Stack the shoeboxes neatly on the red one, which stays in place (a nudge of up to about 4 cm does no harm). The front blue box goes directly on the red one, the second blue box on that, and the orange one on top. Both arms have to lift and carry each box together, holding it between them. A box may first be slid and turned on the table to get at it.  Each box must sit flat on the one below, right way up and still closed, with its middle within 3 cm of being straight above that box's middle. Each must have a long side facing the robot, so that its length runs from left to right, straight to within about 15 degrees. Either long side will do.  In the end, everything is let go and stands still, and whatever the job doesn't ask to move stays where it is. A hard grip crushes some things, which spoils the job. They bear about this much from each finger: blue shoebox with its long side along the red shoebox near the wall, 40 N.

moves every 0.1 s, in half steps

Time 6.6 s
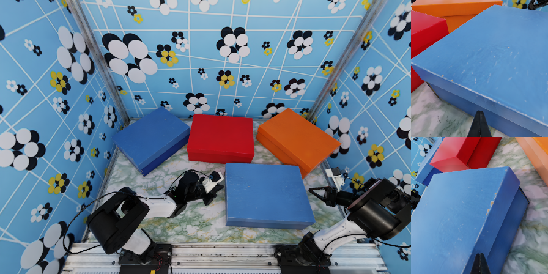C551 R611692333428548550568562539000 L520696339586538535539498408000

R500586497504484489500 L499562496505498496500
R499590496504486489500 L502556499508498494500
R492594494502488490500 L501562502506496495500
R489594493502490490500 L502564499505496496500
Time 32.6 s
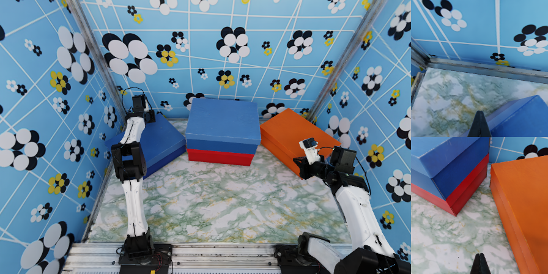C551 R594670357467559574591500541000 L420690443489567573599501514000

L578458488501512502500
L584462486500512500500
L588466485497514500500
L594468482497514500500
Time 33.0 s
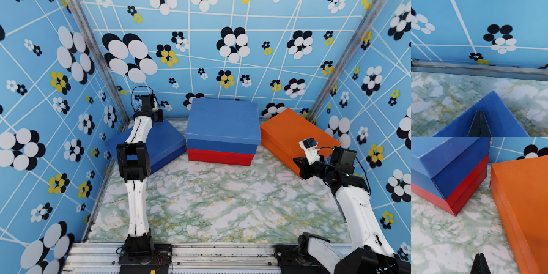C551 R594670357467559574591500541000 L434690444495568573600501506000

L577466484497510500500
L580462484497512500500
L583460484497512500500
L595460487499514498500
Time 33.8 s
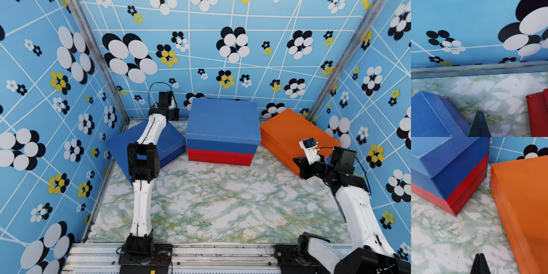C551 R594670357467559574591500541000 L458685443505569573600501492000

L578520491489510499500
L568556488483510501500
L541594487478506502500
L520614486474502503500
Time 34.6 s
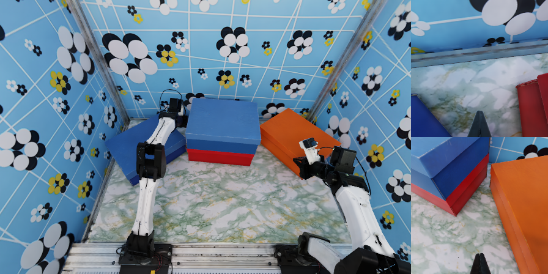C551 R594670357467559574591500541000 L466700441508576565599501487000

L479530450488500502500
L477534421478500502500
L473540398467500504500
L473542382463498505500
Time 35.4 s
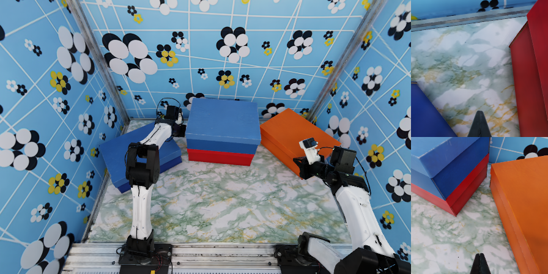C551 R594670357467559574591500541000 L466702422511582556599498483000

L462524365458494509500
L457520375462492510500
L453518386465492514500
L460500416471490516500
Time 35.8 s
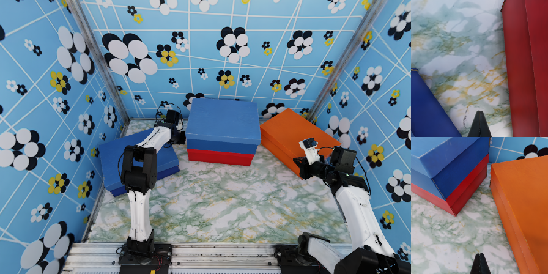C551 R594670357467559574591500541000 L467703410513588546598495482000

L466482440477490513500
L467444457483490514500
L469406468489490514500
L459380485496490514500
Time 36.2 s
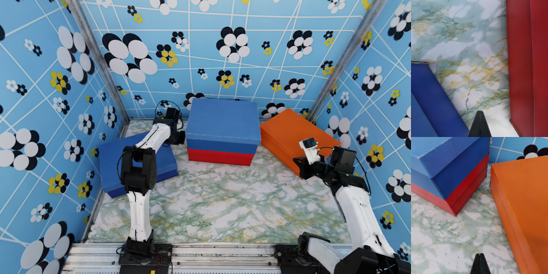C551 R594670357467559574591500541000 L465697406509591540599497485000

L454378488499490508500
L433416488498488507500
L414450490498484507500
L414474493499484506500
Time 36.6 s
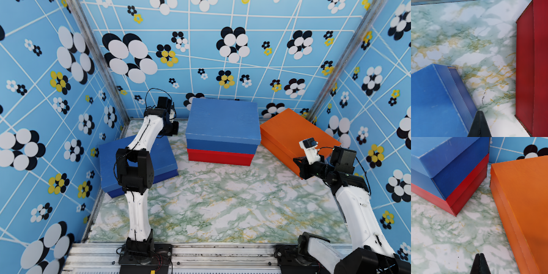C551 R594670357467559574591500541000 L456686408505590543600498492000

L413480501504486507500
L419478512508486506500
L418478520511486507500
L440480518509490505500
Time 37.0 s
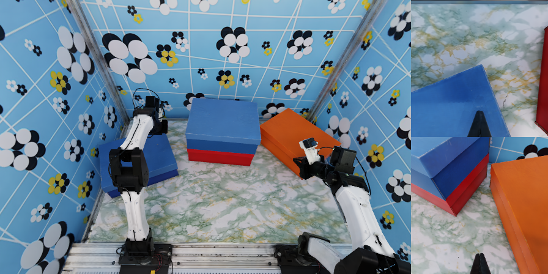C551 R594670357467559574591500541000 L442685410500589545600500501000

L437482524511490504500
L433488529511490504500
L421494533511488504500
L438500525508490504500
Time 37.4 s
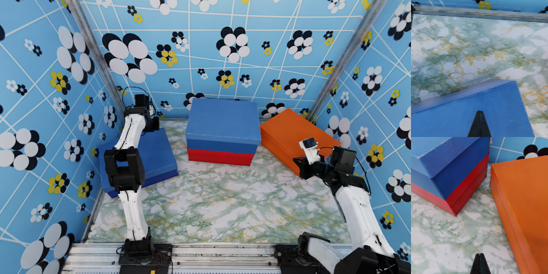C551 R594670357467559574591500541000 L431684414495587550600500509000

L437500524508490504500
L436498526508490504500
L425496535511488504500
L439496527508492504500
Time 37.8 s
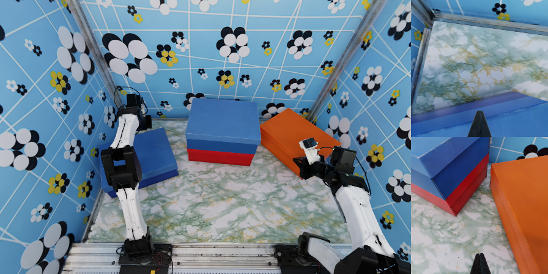C551 R594670357467559574591500541000 L420684419491584553599501515000

L435498525508490504500
L435496528508490504500
L431494533511490504500
L441496525508490504500
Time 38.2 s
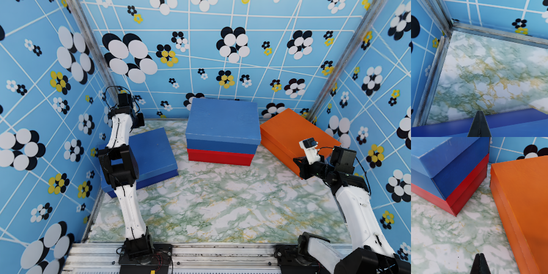C551 R594670357467559574591500541000 L411684423487582556598501521000

L448498519507492502500
L458498519507494502500
L462496520507494502500
L466498518504494502500
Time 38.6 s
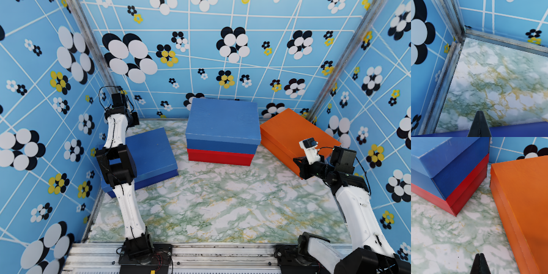C551 R594670357467559574591500541000 L402684426483579559596501526000

L470498514504496502500
L478500508503496500500
L483502504
L482500507502496499500
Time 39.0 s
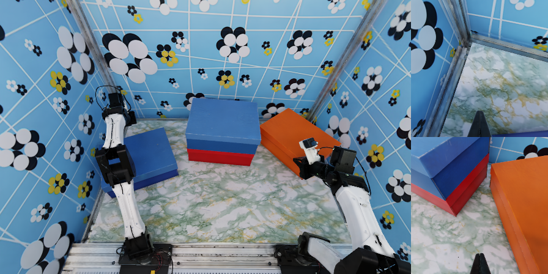C551 R594670357467559574591500541000 L399684427482578559596501528000

L482500510
L484504505500496500500
L488504502
L495508497
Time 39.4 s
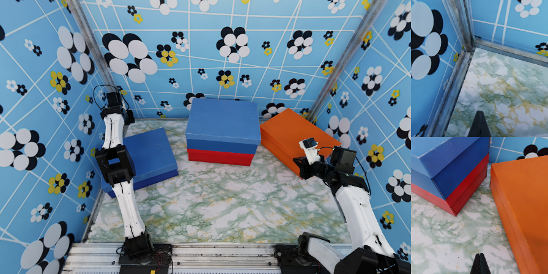C551 R594670357467559574591500541000 L396683429481577561596501529000

L499506496
L501506494
L501506494
L501506494
L501506494
L501506494
L501506494
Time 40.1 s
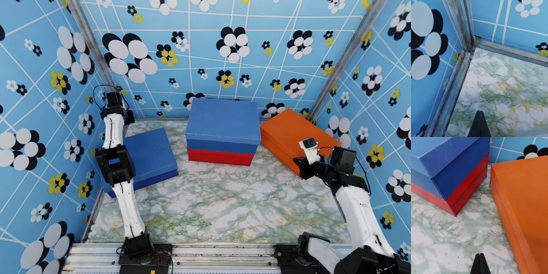C551 R594670357467559574591500541000 L396683429481577561596501529000

L499504496
hold
hold
hold
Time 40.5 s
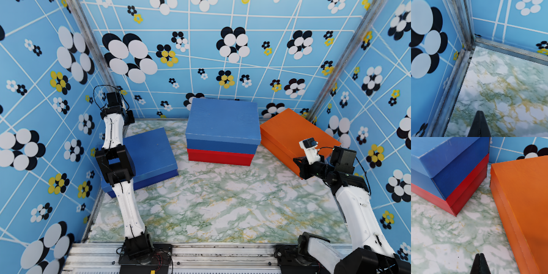C551 R594670357467559574591500541000 L396684428481578560596501529000

R470504501501490502500 L489510483492496496500
R440508503501480502500 L479518468485494494500
R416512504503474503500 L470524454481490492500
R435508506503480503500 L477522459484492493500
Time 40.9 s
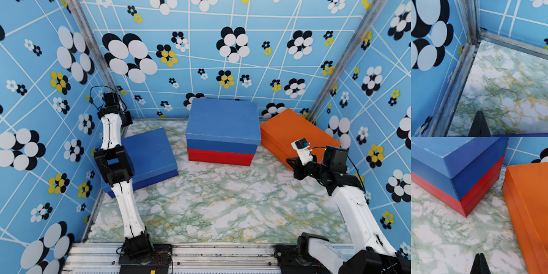C551 R585672357459559570586501550000 L392685425481581555595501533000

R438508509504482505500 L490538472485496494500
R433506513504482505500 L500552484486498496500
R414512511504476505500 L505568491485500494500
R439510511503484503500 L505562491486500496500
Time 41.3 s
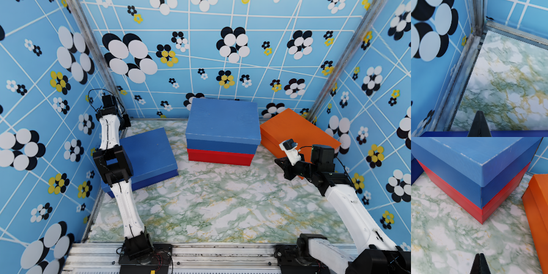C551 R575673357450557565580502560000 L391689423481583552594500534000

R442510514503484503500 L507568489486500496500
R436508516504482505500 L508568488488500495500
R413510514504476505500 L508570491489500496500
R438506512505484503500 L506556495492500496500
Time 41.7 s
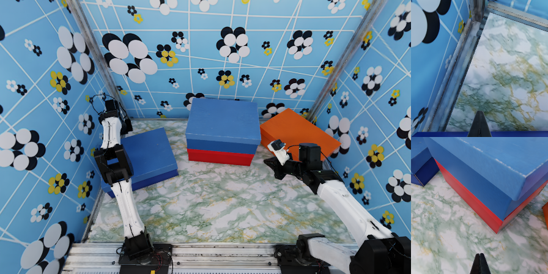C551 R563675358441556558571504570000 L391698421483587546594500534000

R438502512507484505500 L508544491495500497500
R432504515507482505500 L512534483
R412510513505476506500 L515528475497500500500
R435506512504482505500 L514504479
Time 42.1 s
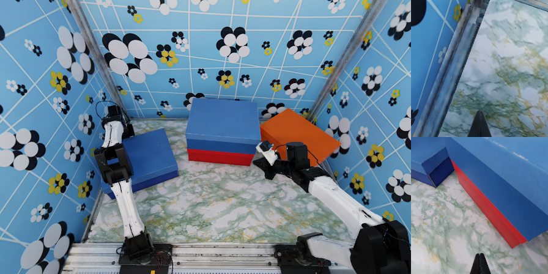C551 R553677358434555552564504577000 L392706420484588544594500535000

R435496515507482505500 L518488465496502498500
R426488517511480507500 L523488453492502496500
R405488516510472510500 L529488438489502496500
R427484515509480508500 L525488446490502498500
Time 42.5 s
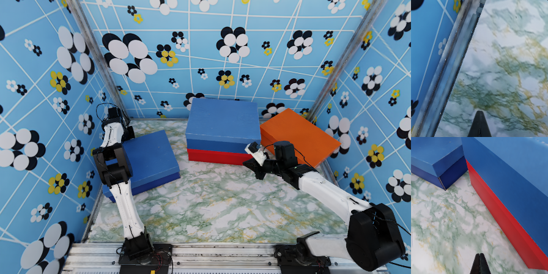C551 R541681359428555543554505584000 L393706415484589542594500535000

R427482518510480510500 L527486444489502496500
R420480516510478510500 L529484440489502496500
R402486516510470510500 L533484429485502494500
R424488511508478509500 L529484440486502496500
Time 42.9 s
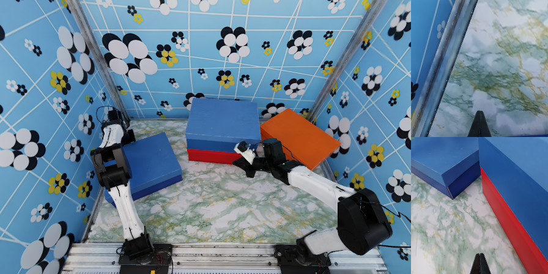C551 R530682360422552535544505590000 L396707408486591538594500535000

R426488511508478509500 L530482442486502496500
R418486510510474510500 L532484435486502496500
R399488513510468510500 L539484421482502494500
R421490508509474508500 L532482435485502494500
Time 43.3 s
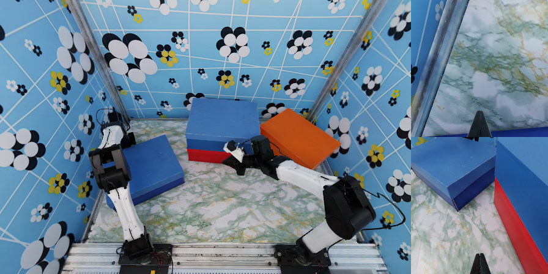C551 R518682361418550526533505594000 L398706402487593533594500535000

R424492505509476508500 L533482437488504495500
R421492505509474508500 L535484432489504496500
R403494507510468510500 L542484422486504496500
R423496504506474508500 L533482439489504496500
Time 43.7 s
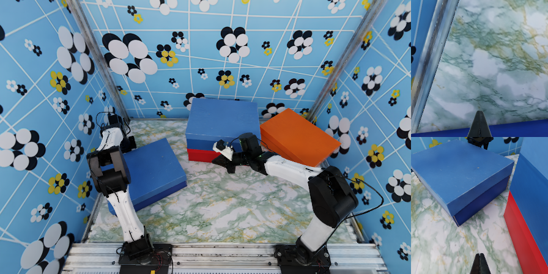C551 R507683363414548517522504598000 L401706394489595529594500535000

R425500500506474508500 L536482442490504498500
R420498501506472508500 L541486440490506498500
R403502502506468508500 L548486429489506496500
R425506497505474506500 L542484445492506496500
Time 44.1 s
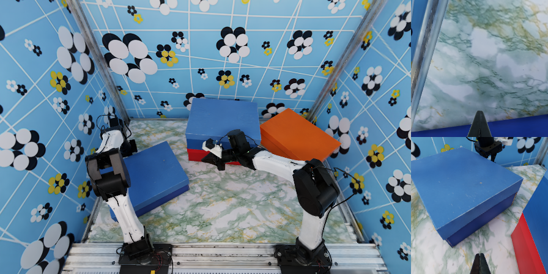C551 R495683364411544508510501600000 L404706388490596526594500535000

R458508490501482502500 L554484440492510496500
R484506490498490501500 L565484431490512498500
R491502495498494501500 L582488417489516496500
R490502498 L590492411489518496500
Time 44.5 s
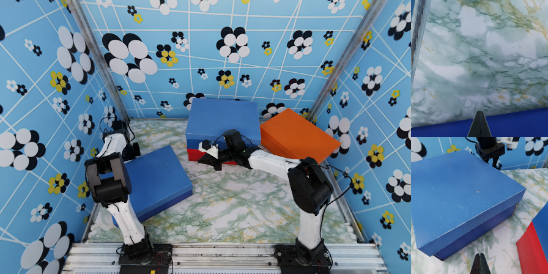C551 R493683363410544505506501600000 L411704381491596525595501531000

R490502498 L589494409489518496500
R490502498 L586498409490518498500
R490504498 L573498425490518498500
R490502498 L560500438490516498500
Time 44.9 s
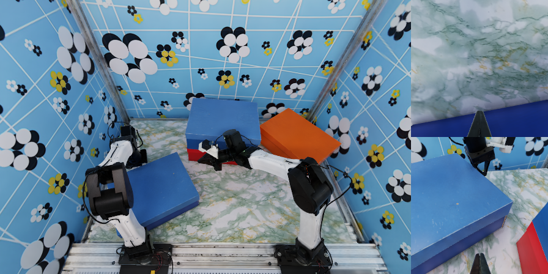C551 R493683363410543505506501600000 L421703372493597525597501524000

R490502498 L537486460490510498500
R490504498 L520470474490508498500
R490504498 L515442477492506496500
R490504498 L513416481495506497500
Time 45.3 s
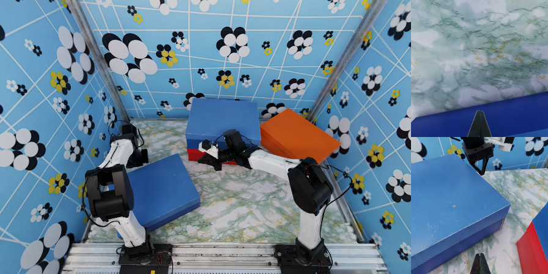C551 R493683363410543505506501600000 L423699370494597522597501522000

R490504498 L513416484496506498500
R490504498 L512418464502504496500
R492504499 L511420447505504493500
R493504498 L508436421520500489500
